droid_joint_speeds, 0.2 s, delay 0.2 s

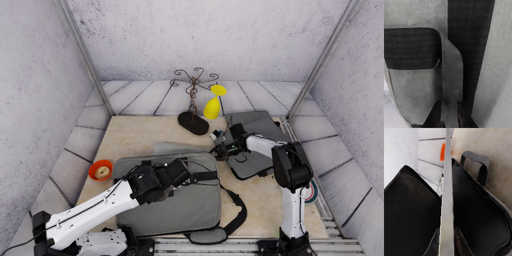R joints 18 122 84 -33 -75 7, 356 -18 129, -23 94 -24, 26 -18 -95, 13. L joints -58 65 66 -69 -33 34, 206 158 228, 64 3 -77, -77 -8 -64, 17. Camera -128 63 876, 66 0 -75, 0 -100 1

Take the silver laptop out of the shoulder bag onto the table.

[0.00, 0.01, 0.01, -0.01, -0.01, 0.01, 1.00, 0.00, 0.00, 0.00, 0.00, 0.00, 0.00, 0.97]
